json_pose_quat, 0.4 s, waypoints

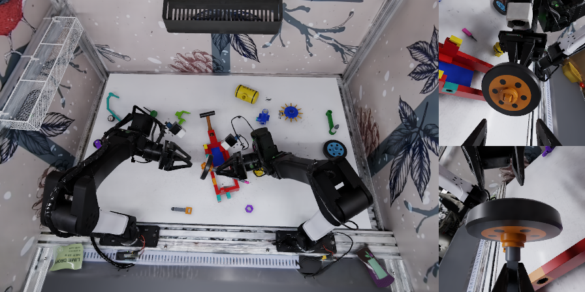R 207 -3 110, -22 94 -26, 75 -1 -66, 10. L 225 104 154, -9 -91 -40, -75 -21 63, 48. Camera -100 -22 908, 45 3 -89, 4 -100 -1
{"right": {"position": [0.207, -0.003, 0.110], "rotation": [0.581, -0.689, -0.397, -0.173], "gripper": 0.010}, "left": {"position": [0.225, 0.104, 0.154], "rotation": [0.513, 0.753, -0.365, 0.192], "gripper": 0.048}}

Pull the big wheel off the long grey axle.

{"right": {"position": [0.197, -0.009, 0.120], "rotation": [0.615, -0.645, -0.426, -0.156], "gripper": 0.000}, "left": {"position": [0.219, 0.093, 0.156], "rotation": [0.545, 0.729, -0.376, 0.173], "gripper": 0.046}}
